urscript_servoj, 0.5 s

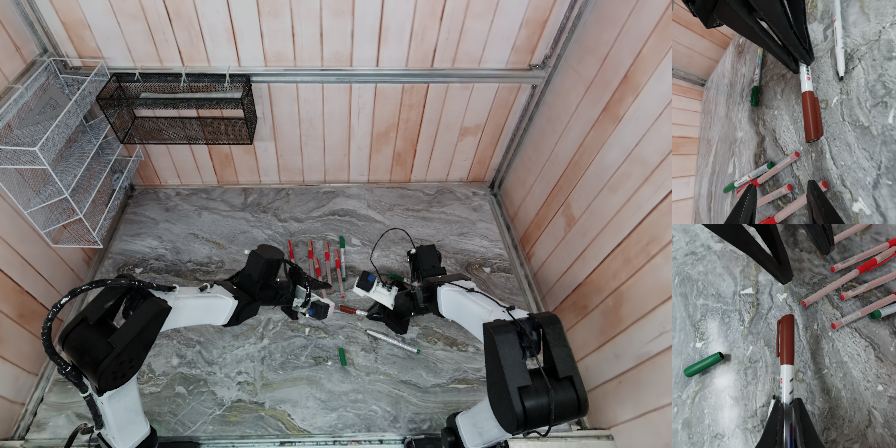R joints 10 87 44 -27 -36 -53, 277 -153 64, 17 63 -75, 94 -33 -6, 9. L joints -37 107 54 17 30 74, 323 -45 79, 26 -82 -51, -68 23 -70, 36. Camera -129 -61 878, 64 -1 -77, -2 -100 0
servoj([0.1711, 1.5160, 0.7719, -0.4735, -0.6281, -0.9231]) # right
rq_move(231) # right
servoj([-0.6408, 1.8670, 0.9344, 0.3022, 0.5258, 1.2977]) # left
rq_move(159) # left

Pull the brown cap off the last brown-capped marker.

servoj([0.1728, 1.4922, 0.7911, -0.4516, -0.6558, -0.9279]) # right
rq_move(255) # right
servoj([-0.6886, 1.8930, 0.9497, 0.3190, 0.4860, 1.2653]) # left
rq_move(157) # left
